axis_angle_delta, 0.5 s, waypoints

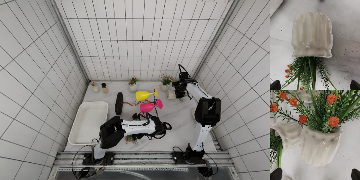R 491 -300 133, 45 3 -89, -87 -20 -44, 93. L 161 50 109, 36 45 -82, 60 -78 -17, 93. Camera -124 66 878, 65 -1 -76, -1 -100 1

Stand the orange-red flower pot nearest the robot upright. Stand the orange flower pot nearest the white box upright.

right position: 0.6 0.0 -0.4; rotation: 0.61 0.61 -0.51 14.7
left position: -0.2 0.4 0.2; rotation: 0.90 0.13 -0.41 0.8
